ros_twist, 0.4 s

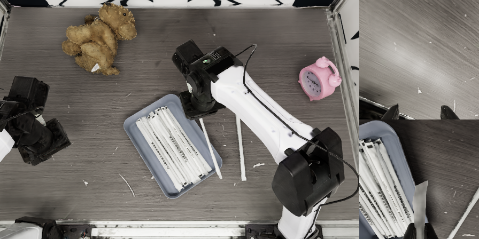R 317 -82 121, 1 3 -100, 29 -96 -3, 7. L 216 282 121, -2 0 -100, 55 -84 -1, 40. Camera 52 -29 843, 32 0 -95, 0 -100 0

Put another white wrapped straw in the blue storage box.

right_twist: {linear: {x: -0.013, y: 0.109, z: -0.006}, angular: {x: -0.01, y: 0.00, z: 0.28}}
right_gripper: {position: 0.006}
left_twist: {linear: {x: 0.000, y: 0.000, z: 0.000}, angular: {x: 0.00, y: 0.00, z: 0.00}}
left_gripper: {position: 0.040}
